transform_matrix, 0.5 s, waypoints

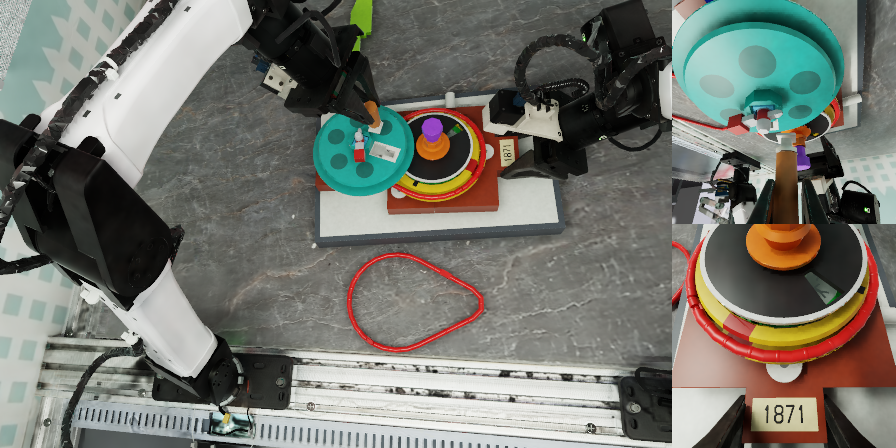R 318 -85 50, -3 71 -71, 100 3 -1, 50. L 321 95 177, -10 -47 -88, 93 -35 8, 15. Camera -1 3 712, 31 21 -93, 7 -98 -20
right matrix: -0.014 1.000 -0.026 0.318 0.708 0.028 0.705 -0.085 0.706 -0.009 -0.708 0.050; gripper: 0.050
left matrix: 0.344 0.933 -0.105 0.321 0.811 -0.351 -0.468 0.095 -0.473 0.076 -0.878 0.177; gripper: 0.015

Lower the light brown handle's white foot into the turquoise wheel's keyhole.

right matrix: -0.012 1.000 -0.026 0.317 0.708 0.027 0.705 -0.085 0.706 -0.010 -0.708 0.050; gripper: 0.009
left matrix: 0.299 0.936 -0.183 0.306 0.810 -0.351 -0.470 0.092 -0.504 -0.007 -0.864 0.168; gripper: 0.000
